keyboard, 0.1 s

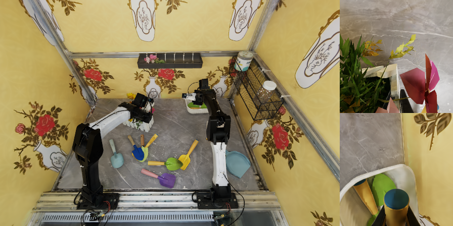R 162 747 759, -25 76 60, 11 -59 80, 24. L -149 737 575, 25 87 43, 88 -3 -47, 6. Camera 862, -1 77 64, 100 2 0

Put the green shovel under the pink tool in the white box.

R> d1 f13 s1 q1 l2 x24 L> d19 w2 e1 x6
